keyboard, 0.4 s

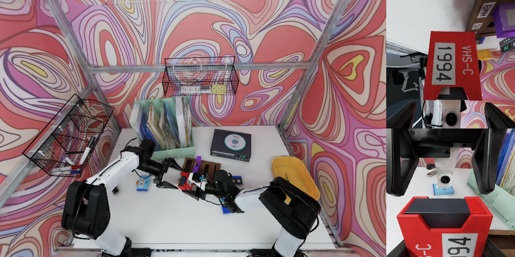R -50 724 354, -93 22 30, 27 -13 95, 66. L -92 670 357, 85 51 -15, 25 -13 96, 80. Camera 843, -2 71 70, 100 3 0

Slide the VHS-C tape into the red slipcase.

R> a12 r27 w36 k21 e8 j7 x41 L> a11 r25 w6 i19 e8 j2
